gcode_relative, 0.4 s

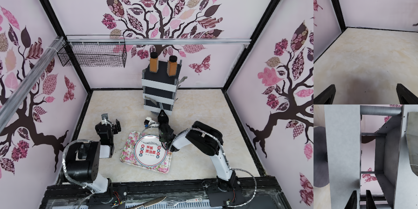R 417 -18 123, 100 -5 1, -1 3 100, 13. L 391 328 86, 93 17 -34, 17 -99 -4, 93. Camera -112 80 870, 62 -7 -78, -9 -100 2

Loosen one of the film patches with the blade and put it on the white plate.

T1 G91 G1 X1.0 Y-1.9 Z0.0 A-0.2 B0.0 C0.2 S0.0
T2 G91 G1 X-0.8 Y-30.1 Z17.1 A-0.2 B-2.1 C-4.5 S93.4
